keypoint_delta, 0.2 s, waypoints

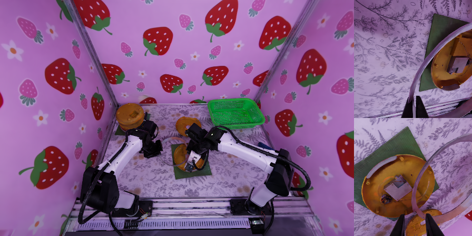R 75 720 347, -31 94 14, -86 -34 38, 26. L -101 752 364, 33 94 9, 91 -34 23, 4. Camera 874, 0 77 64, 100 0 0

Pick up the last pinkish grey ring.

R499505504502502496494499498 L501500500495501499504498501
